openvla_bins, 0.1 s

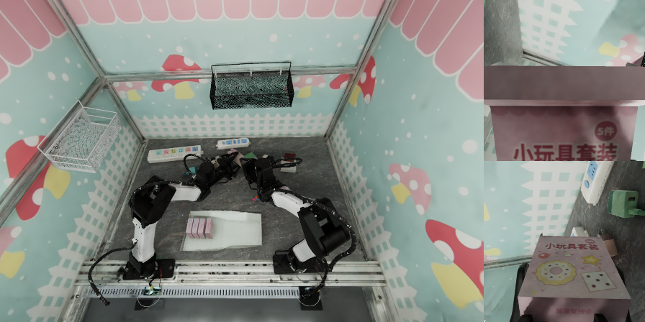R 6 11 922, -51 -43 75, 23 77 60, 36. L -20 -4 963, 73 -53 44, -21 -78 -59, 65. Camera 922, -2 -60 -80

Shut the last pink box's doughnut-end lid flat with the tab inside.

131 131 124 128 127 127 99 128 128 129 128 127 128 166
